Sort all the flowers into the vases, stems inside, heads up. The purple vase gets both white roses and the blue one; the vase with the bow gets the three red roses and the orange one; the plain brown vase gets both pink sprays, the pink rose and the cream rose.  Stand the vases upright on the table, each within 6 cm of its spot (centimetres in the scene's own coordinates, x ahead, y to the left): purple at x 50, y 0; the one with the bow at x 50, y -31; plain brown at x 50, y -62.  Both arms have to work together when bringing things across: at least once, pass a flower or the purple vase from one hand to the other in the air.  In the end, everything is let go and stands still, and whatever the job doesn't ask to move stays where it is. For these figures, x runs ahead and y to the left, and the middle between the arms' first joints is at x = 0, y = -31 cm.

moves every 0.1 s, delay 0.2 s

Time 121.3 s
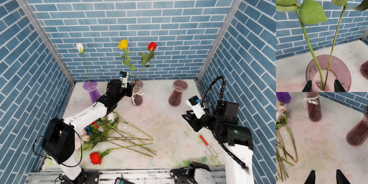C551 R560641331452560564580500560029 L487648392541532585591485462031

L481520468478480495500
L481520468478480495494
L481520467478480495494
L482518467479480495494
L483514466480479495500
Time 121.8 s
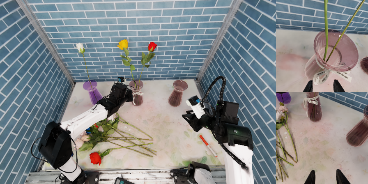C551 R560641331452560564580500560029 L483658382527552581595471487027

L484511466482479495500
L484510466482478495500
L484513464482478496500
L484515464481477497500
L484518463481477498500
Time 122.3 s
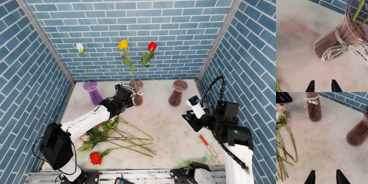C551 R560641331452560564580500560029 L480668371514570570592465516023

L485521462480477499500
L484526460479477500500
L485530459479477502500
L485530457478477502500
L487528456478478502500
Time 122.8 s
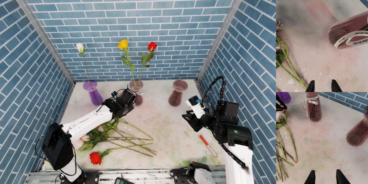C551 R560641331452560564580500560029 L479673361506581558583464543023

L488526455478478502500
L489525454477478502500
L490524453477478503500
L489521455478480503500
L489517460481483504500
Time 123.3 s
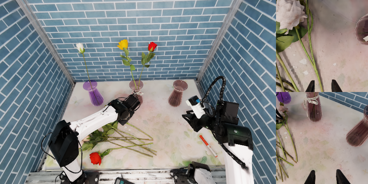C551 R560641331452560564580500560029 L478683348495593537565474572023

L489513463483486504500
L490510467485488505500
L490509469486490505500
L490508471487492505500
L489507472488493506500
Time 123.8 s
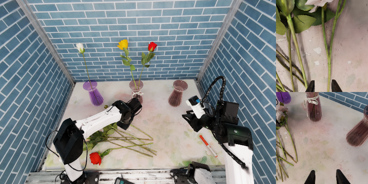C551 R560641331452560564580500560029 L479689340493597522549484586023

L488506474489495506500
L488506474489496507500
L488507474488495507500
L487507474488496507500
L487506476490497507500
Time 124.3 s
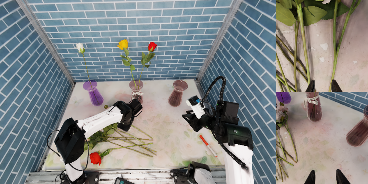C551 R560641331452560564580500560029 L479690337493598516542488590023

L488503479491499507500
L487502480492499507500
L487502480492500507500
L487502481492500507500
L487502482493500507500
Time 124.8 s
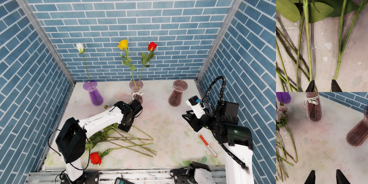C551 R560641331452560564580500560029 L479691335493599513539491592023

L488501486494500506500
L490501489495500505500
L493501493497500504500
L496501496
L498500499
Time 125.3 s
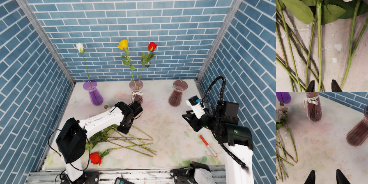C551 R560641331452560564580500560029 L477691331489599508539497592023

hold
hold
L500500502
L500500502
L500500502
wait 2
L500500502
hold
L500508503
L499516504
L497530504
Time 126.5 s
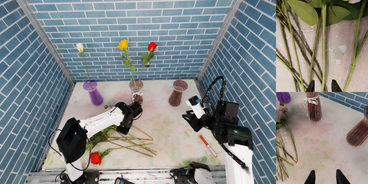C551 R560641331452560564580500560029 L476691330487599506539500592023

L494543504
L496534503
L497530506
L498525508
L496524506
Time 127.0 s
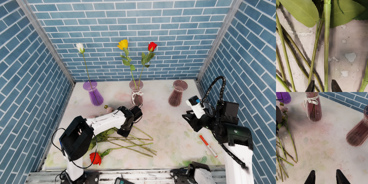C551 R560641331452560564580500560029 L476702330486599505539501592023

L495522504
L496514503
L497508503
L496505502
L495505501
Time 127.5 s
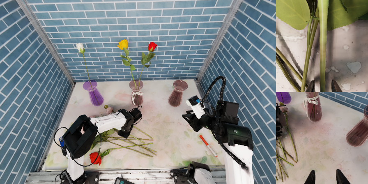C551 R560641331452560564580500560028 L476709331488599506539499592023

L494505500
L493505500
L494504499
L496503499
L499501500500501501477
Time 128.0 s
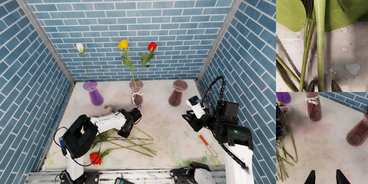C551 R560641331452560564580500560028 L475710332488599507539499592023

L500500500500501500477
L500500500500500500492
hold
hold
hold
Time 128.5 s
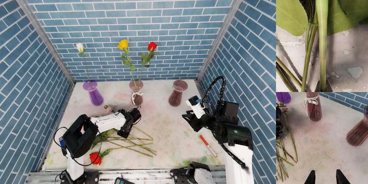C551 R560641331452560564580500560028 L475710331487599506540499592004

L500494500
L500488500
L499473499501501503497
L497457498503502505497
L496440497505503509497
L493429494507504511497
L492432492507504511497
L488441490506502511497
L486460491504500509497
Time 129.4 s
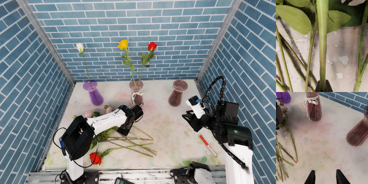C551 R560641331452560564580500560028 L475697332480597510543500590004

L488473493503499506497
L492480495502499503497
L496481497503499501497
L498482498503499499497
L500482499504499499497
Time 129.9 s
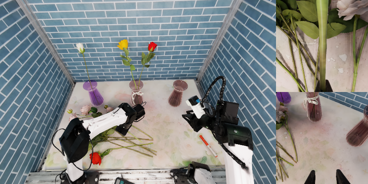C551 R560641331452560564580500560028 L472689330471595512545503589004

L500484499503500498497
L501488499
L500495499
hold
L501502500
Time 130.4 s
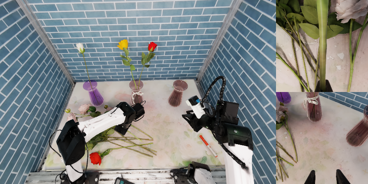C551 R560641331452560564580500560028 L472685330472595514545500589004

L501502501
L501502501
L501502501
L501502501
L501502501
L501502501
L501502501
L501502501
R495498502501498502500 L503501499501502499497
R490497504503497503500 L504501498502504498497
R476493509506493507500 L509500494505510496497
R465489513509490511500 L512498491508515494497
R473488512508492510500 L508496492507513494497
R472483515510492512505 L511492495509515492497
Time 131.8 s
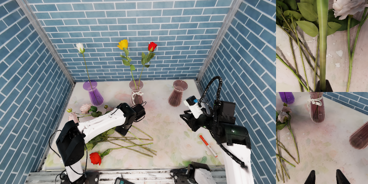C551 R556642332447559562576501564028 L473685329474595517549497587004

R467480517512491514505 L512493497510516492497
R469483514511491512500 L510497496509515494497
R466480515512490513507 L514495496510516493497
R465476517513490514506 L515494497511518491497
R469478515512491512500 L512495498510515492497
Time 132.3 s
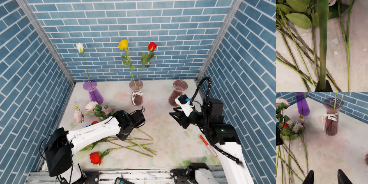C551 R543640335433546558567505574034 L477684325486595529563485577004

R467477515512490513500 L514492498511516492497
R465475516513490515500 L517492500512518491497
R469479513512491513500 L515494500511516492497
R467475512513491514500 L515491501512517492497
R465471513515490515500 L517489503514518491497
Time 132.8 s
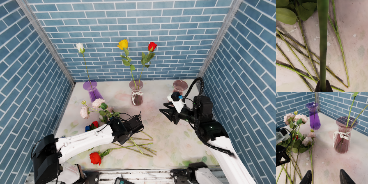C551 R530637340420531552556506583038 L481683322500592539574474562004

R471474511513491513500 L515490503512515492497
R470475511513491513500 L515487505514517491497
R468472511515491514500 L516484508516519490497
R469473508514491513500 L514481510519521490497
R477477507512493512500 L515477513521523489497
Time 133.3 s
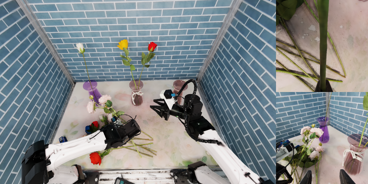C551 R517634344411514543544505590038 L483682322514587547582463544004

R490478504510497509500 L515473517522523489497
R496481501508499506500 L515472519523523489497
R499486500506500504500 L514470522523523488497
R499490500504500503500 L514468522524524488497
R500492500503500502500 L515466522525524488497
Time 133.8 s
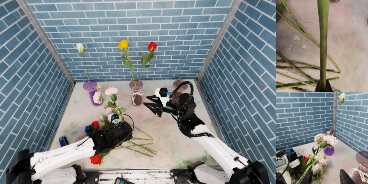C551 R510630346407502537537501593038 L484678325532575557587452515004

R500494500 L517463522527524488497
R500496500 L519461521528525488497
R500497501 L519460521529525488497
L520457520531524487497
L520455518532524487497
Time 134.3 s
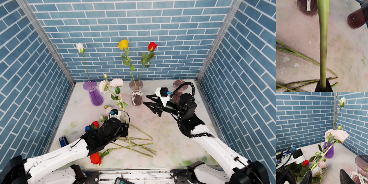C551 R509628345407500537537499593038 L483674332547563562585448488004

L521453517534524487497
L521453517534523488497
L521456516535523489497
L520457514535522489497
L520456512537522489497
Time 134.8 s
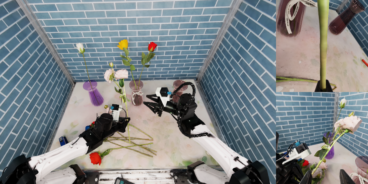C551 R509627345407499537537498593038 L485668340564544563576450458004

L519454511538522489497
L518452509539521489497
L517451508539521489497
L516450506540520489497
L515449504539518489497
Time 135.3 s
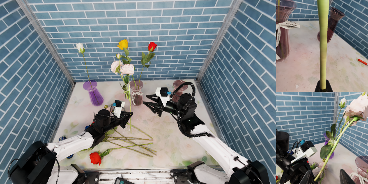C551 R509627345407499537537498593038 L490664349578524557562462431004

L513446502536516489497
L511445500534514489497
L509449499532513489497
L508455499530512491497
L506461498528511492497
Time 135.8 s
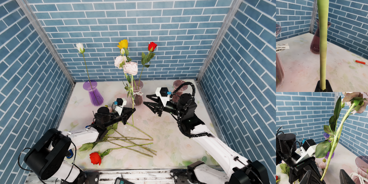C551 R509627345407499537537498593038 L494660353587507549549478416004

L505462497526510492497
L504463496526509492497
L502466494522508493497
L500469493519506494497
L499471493517505494497
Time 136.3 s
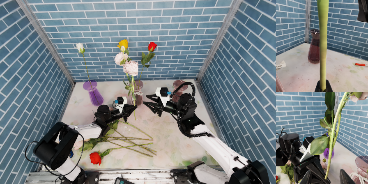C551 R509627345407499537537498593038 L497656355591497542541489410004

L499473493516504495497
L499474494515504495497
L499475494514504495497
L499477495512503495497
L499481496510502496497
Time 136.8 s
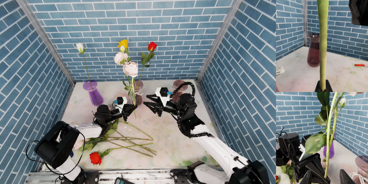C551 R509628345407499537537499593038 L497653355592494539539494408004

L499487497507501497497
L499491499505500498497
L499494500503500498497
L500497500
hold
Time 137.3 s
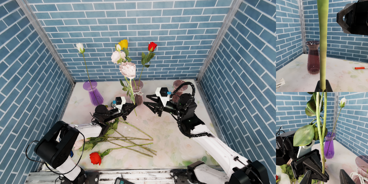C551 R509628345407499537537499593038 L497649353593487536536501407004

hold
L500502501
L500502501
L500502501
L500502501
L500502501
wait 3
R495499501
R489498503501500498500
R477497507502501496500
R472496510503502495500
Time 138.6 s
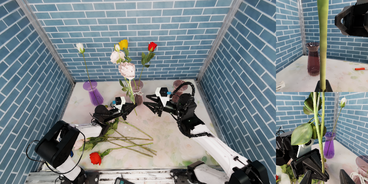C551 R509628345407500536536499593038 L497648353593486535536503407004

R478499510502503496500
R483502512501504497500
R486503512501504498500
R485501512501503498500
R488500510502503499500
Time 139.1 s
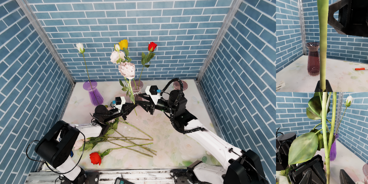C551 R498627347406503534534496594038 L497648353593486535536502407004

R491498508502503500500
R493498507
R493496507
R493494506503502501500
R493493505503501501500
